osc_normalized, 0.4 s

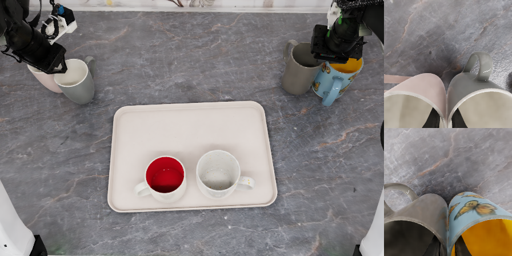R 489 -296 106, 23 -4 -97, -17 -99 0, 16. L 461 341 96, 21 -13 -97, -47 -88 2, 14. Camera 0 2 714, 44 2 -90, 2 -100 -1

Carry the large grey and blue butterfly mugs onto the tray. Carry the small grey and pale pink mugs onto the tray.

[-0.032, -0.003, 0.045, 0.011, 0.022, 0.003, 1.00, -0.022, 0.002, 0.081, -0.002, 0.003, -0.012, 1.00]
